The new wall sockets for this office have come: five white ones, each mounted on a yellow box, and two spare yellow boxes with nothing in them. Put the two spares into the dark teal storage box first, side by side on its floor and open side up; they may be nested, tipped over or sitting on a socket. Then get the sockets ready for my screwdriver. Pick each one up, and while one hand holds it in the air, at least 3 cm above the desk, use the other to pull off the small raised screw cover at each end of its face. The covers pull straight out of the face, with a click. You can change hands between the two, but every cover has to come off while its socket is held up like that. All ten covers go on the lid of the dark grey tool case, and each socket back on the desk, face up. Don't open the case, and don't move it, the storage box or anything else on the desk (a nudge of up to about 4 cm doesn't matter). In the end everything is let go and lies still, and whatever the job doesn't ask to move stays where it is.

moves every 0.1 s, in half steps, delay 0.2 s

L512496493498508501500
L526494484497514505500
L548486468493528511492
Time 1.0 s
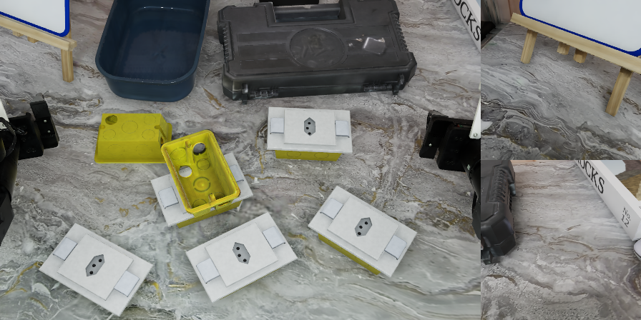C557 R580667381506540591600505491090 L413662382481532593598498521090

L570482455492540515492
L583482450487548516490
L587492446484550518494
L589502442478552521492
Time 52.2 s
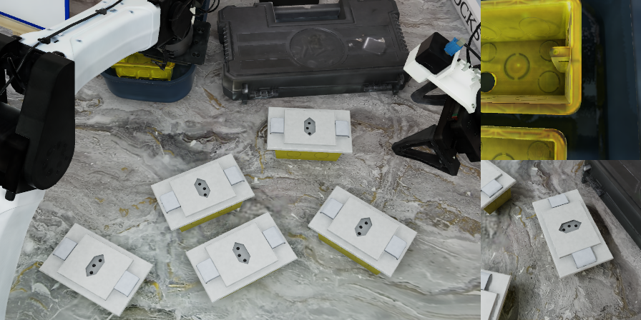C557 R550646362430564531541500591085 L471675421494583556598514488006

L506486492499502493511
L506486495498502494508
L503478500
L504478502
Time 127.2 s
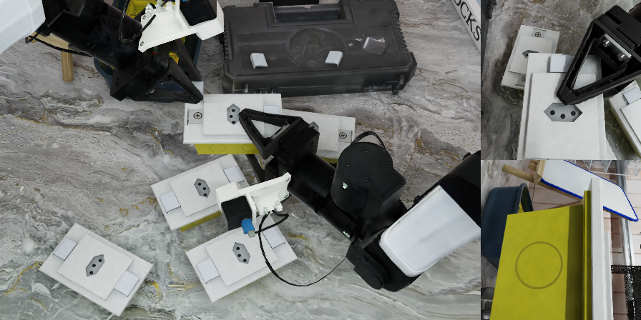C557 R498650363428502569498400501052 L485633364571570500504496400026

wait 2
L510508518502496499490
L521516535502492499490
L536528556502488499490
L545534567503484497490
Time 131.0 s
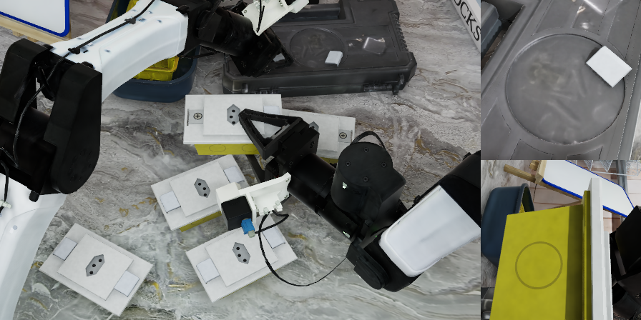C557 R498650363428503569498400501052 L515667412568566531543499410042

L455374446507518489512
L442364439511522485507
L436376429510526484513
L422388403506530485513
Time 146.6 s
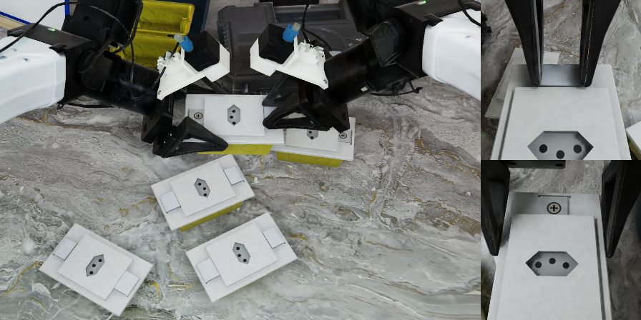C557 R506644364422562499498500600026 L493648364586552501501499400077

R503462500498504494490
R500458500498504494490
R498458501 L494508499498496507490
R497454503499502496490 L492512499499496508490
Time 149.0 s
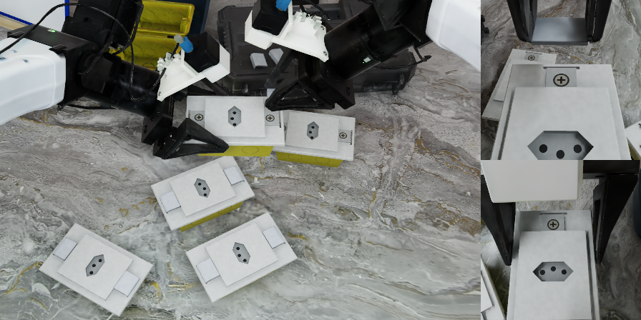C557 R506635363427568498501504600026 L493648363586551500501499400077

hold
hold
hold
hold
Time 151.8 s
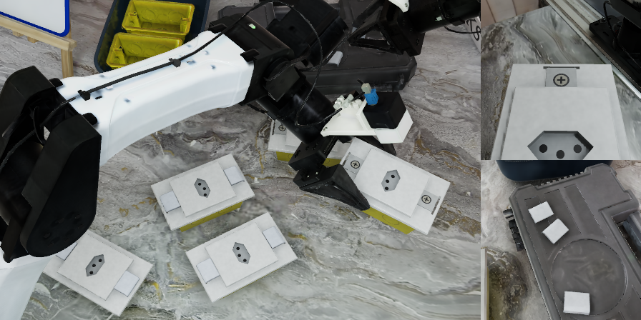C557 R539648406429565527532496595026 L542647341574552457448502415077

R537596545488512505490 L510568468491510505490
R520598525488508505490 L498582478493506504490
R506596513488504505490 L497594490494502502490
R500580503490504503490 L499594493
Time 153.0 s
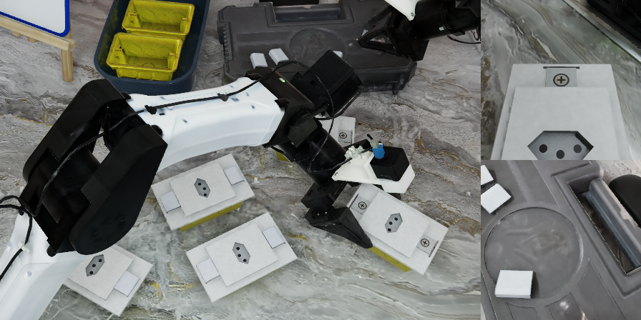C557 R545660415430564533538494592026 L546670338571552452443502418077

R500548490484502503490 L493536488494502502490
R501534492488502502490 L494536489494500502490
R502512496494502502490 L494536489494500502490
L493534488493500504490
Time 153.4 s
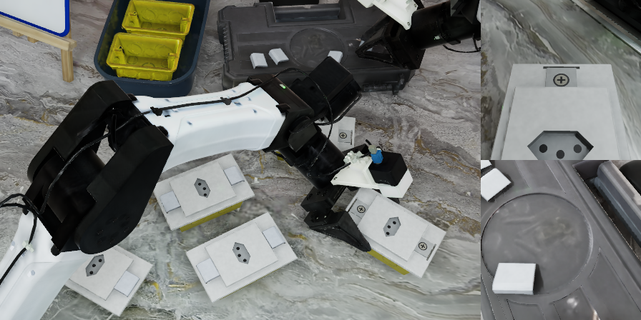C557 R545667414430565529538500592026 L546672338571552452443502418077

L493530488493502504490
L493526488493502504490
L493524488493500504490
L493518488493500504490
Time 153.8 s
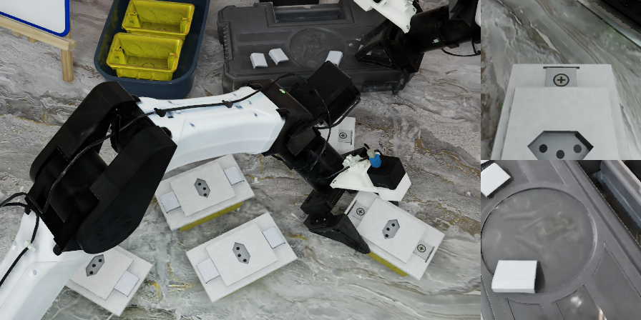C557 R545667414429565529539501592026 L546674338571552452443502418077

L493518488493500504490
L493514488493500504490
L495510491
L498508494
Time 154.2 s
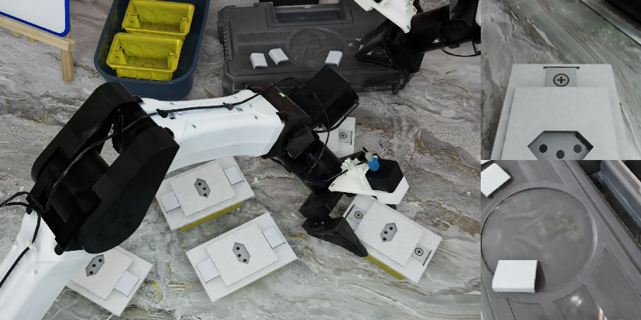C557 R545667414429565529539501592026 L545675337570552451443501418077

L497508497
L499508498
L499508498
L497508497
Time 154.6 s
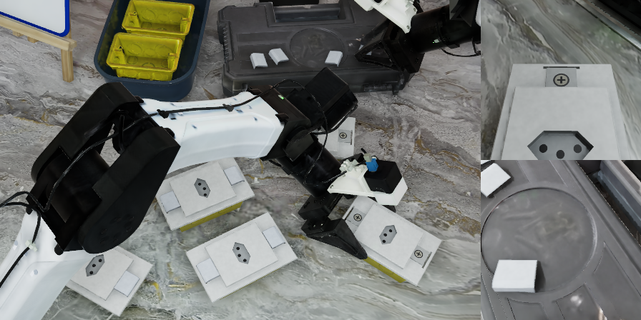C557 R545667414429565529539501592026 L545675337571551450443500418077

L499506498
L497508500
L497506500
L497506500
L497506500
L497506500
L497506500
L497506500
L500506500
L500504500
L498506501
L500504500
L498504501
R500498500502500499514 L500504500501500502514
R500498500502500499514 L500504500501500502513
R500498500502500499513 L500504500501500502512
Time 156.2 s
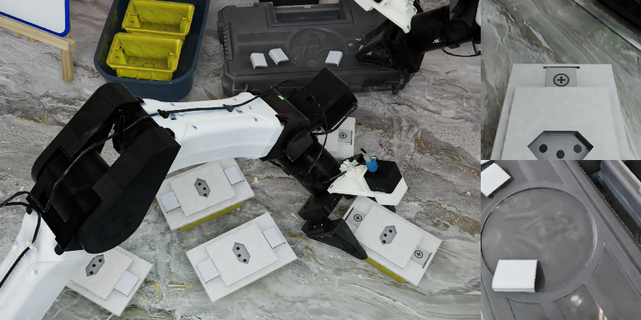C557 R545667414429565529539501592026 L545675337571550450443499418077

R500492503 L503494503
R498492504 L504484505503500495500
R498492504 L505482506505500493500
R503478503 L498460510503500495500
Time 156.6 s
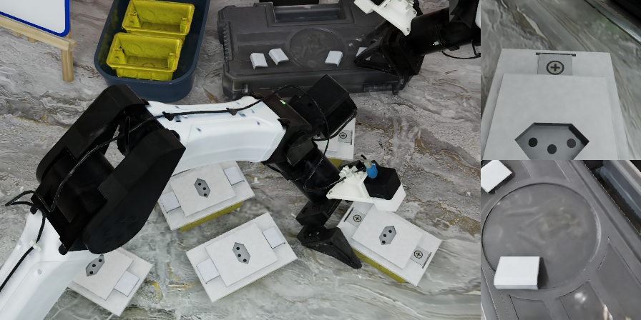C557 R545668413430565528539502592039 L544678336569552450443496418088

R506464501 L493438514503500495500
R510440500 L476404518503498495500
R516418500 L467370520505498491500
R516414500 L447372515507480489500
R515422496 L431392505508466488500
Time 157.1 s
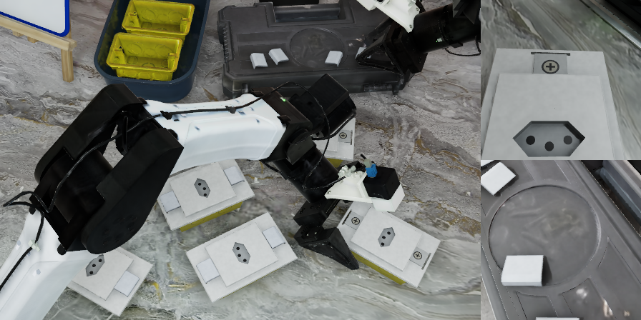C557 R547663413430566528540503592039 L542675335567553449443493418089

R508446491 L419432490504454492500
R504466492 L428456495506448492500
R499482493 L464466517510458490500
R497486497 L465462524513456487500
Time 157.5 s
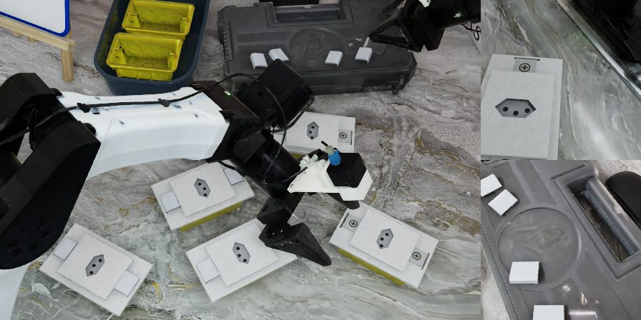C557 R549654413431565530541501591039 L527665329574554460457492410089

R497488500 L461458525514452486500
R497488503 L461464519511460488500
R498490504 L458456519511456488500
R498492504 L455456521514452489500
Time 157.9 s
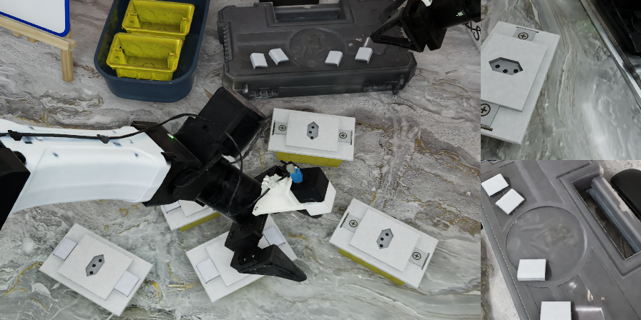C557 R549653412430566529540502592039 L518666326580555475475492403089

R498496501 L457466514511460491500
L453462515511456491500
L450462518511450488500
L455470511510460490500
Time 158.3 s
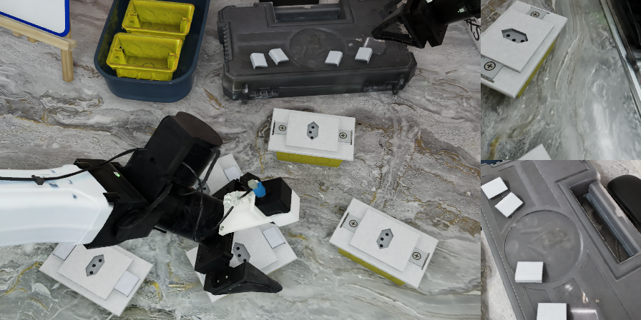C557 R549652413430565529539500592039 L510663325583555491493495400089

L451468510510456490500
L451466512511452491500
L455472509509460492500
R500504500 L457470507508462491500
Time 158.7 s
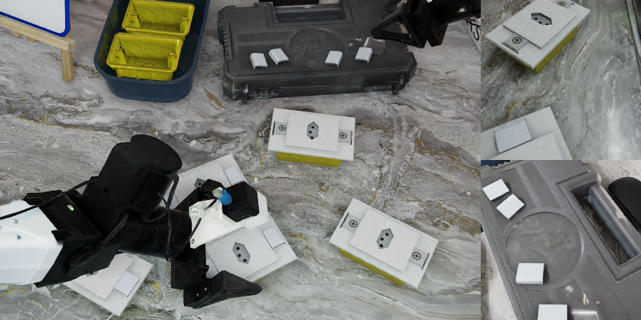C557 R549652413430565529539501592039 L500663323583555509513497401089

R500504500 L459476510506462492500
R500504500 L453486503503462495500
R500504500 L464484504505468496500
R500504500 L468484508505472496500
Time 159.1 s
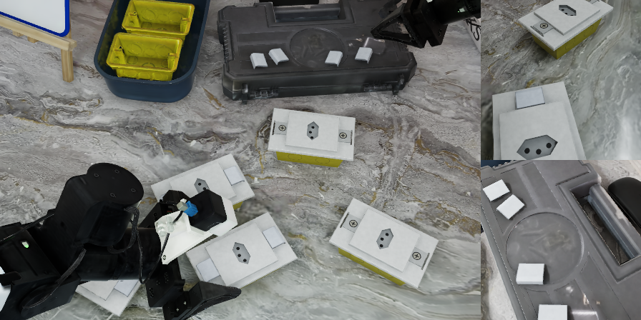C557 R549652413430565529539501592039 L493661321582553524529499404089

R500504500 L471490509503474497500
R500504500 L471494506502476499500
L475492505502480496500
L478492505502482496500
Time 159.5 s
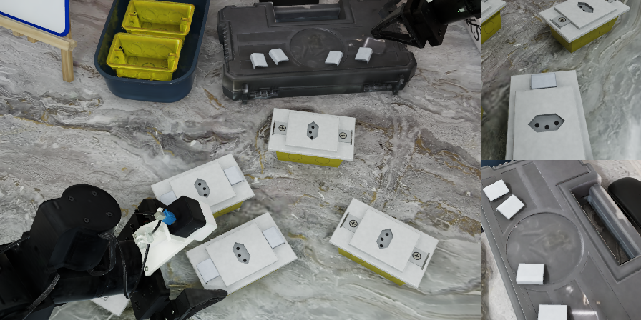C557 R549652413430565529539501592039 L489660320579553533538500408089

L478492505502482496500
L480490504503482497500
L484488506503484497500
L488490507503488497500
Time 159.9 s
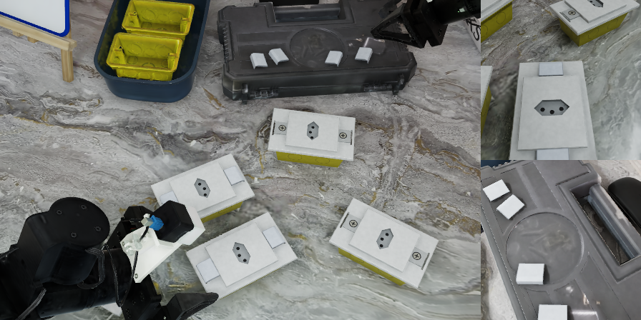C557 R549652413430565529539501592039 L486660319577553537544499410089

L490492510502490496500
L495492509503492495500
L498490510503494495500
L498486510505494493500
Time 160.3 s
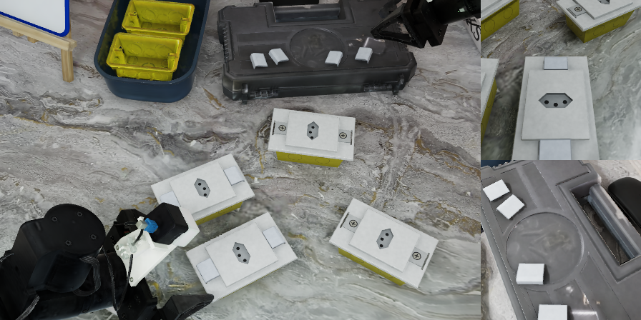C557 R549652413430565529539501592039 L484661319575554538546499411089

L500484510505494493500
L500484510505496493500
L501488507505496496500
L502492506
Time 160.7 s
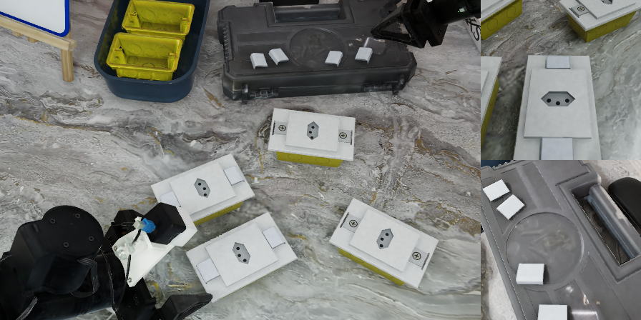C557 R549652413430565529539501592039 L484660320575553540548499412089

L503494503
L501496502
hold
hold
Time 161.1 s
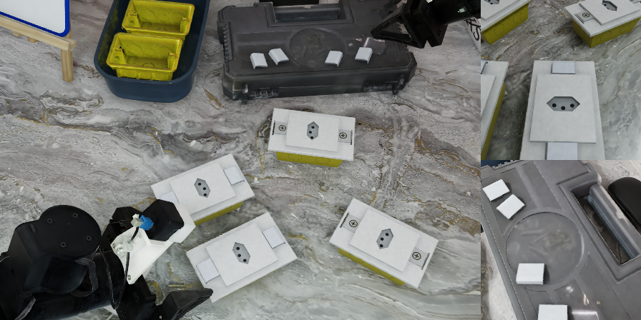C557 R549652413430565529539501592039 L484659320575551542549500413089

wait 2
L515512506
L527524514
L542540522500502500500
L547548526
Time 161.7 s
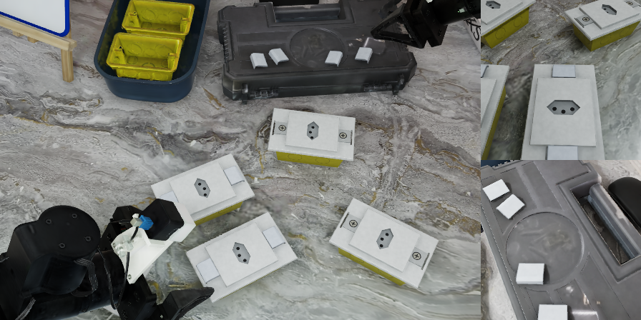C557 R549652413430565529539501592039 L486660321575551542549500413089

L547534526505502493500
L542508522508502488500
L538492523510500484500
L532494520508500488500
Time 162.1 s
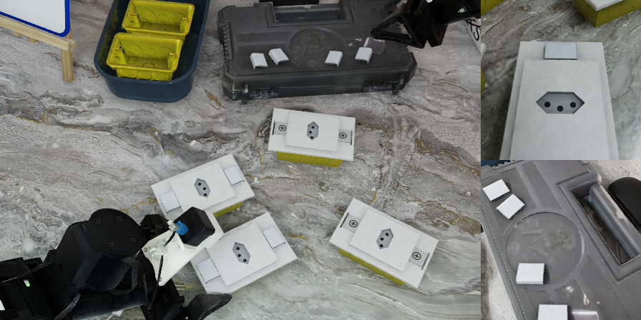C557 R549652413430565529539501592039 L490672324573557539548499412089

L526506515504500492500
L520508512503500495500
L519506510503500495500
L518504509503500495500
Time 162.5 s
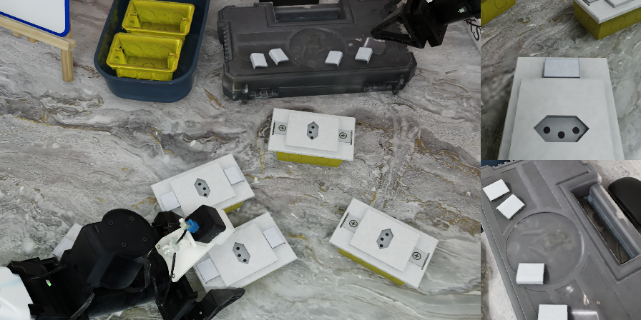C557 R549652413430565529539501592039 L494673326574553540548499412089

L515508508
L515510508
L512508508
L509504505
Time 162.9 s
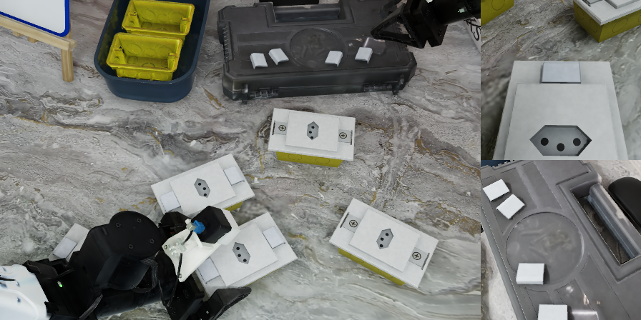C557 R549652413430565529539501592039 L496675327575552541548500412089

L508498504
L505496503
L504500502
L504502502
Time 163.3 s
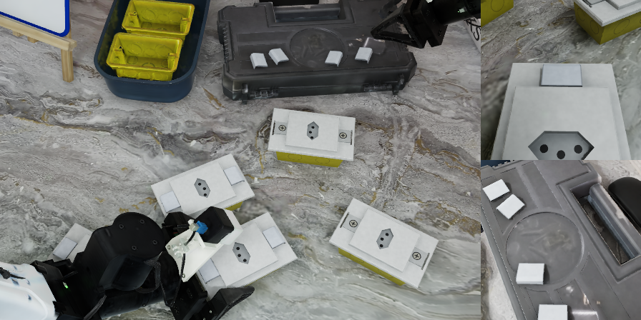C557 R549652413430565529539501592039 L497675327576551541548500412089

L504502502
L504502502
L504498502
L505496503
